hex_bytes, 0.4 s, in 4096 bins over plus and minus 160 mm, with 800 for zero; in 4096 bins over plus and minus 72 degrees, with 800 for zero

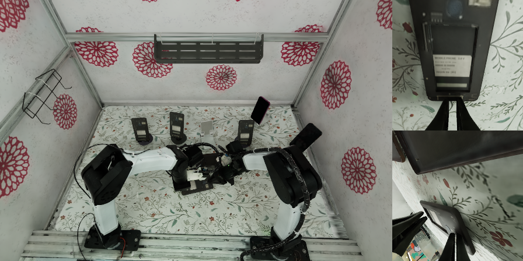R 47 847 399, -71 70 -6, 69 69 -20, 1. L -80 842 374, 0 100 2, 24 2 -97, 10. Camera 867, -2 78 63, 100 2 0

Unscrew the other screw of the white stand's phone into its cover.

800800800800800800FC18018048007FF7FF806E50
